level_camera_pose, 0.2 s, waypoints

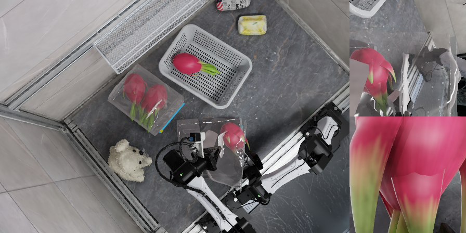R 301 1328 14, -21 70 68, 85 -21 48, 66. L 163 1125 36, 72 44 54, 57 -81 -11, 2. Camera 1351, 0 99 14, 100 0 0
R575832253479570568585479548066 L541781259572544554557419489002

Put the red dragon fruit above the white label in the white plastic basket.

R574831254478571567586481548066 L541781259572544554557419489000
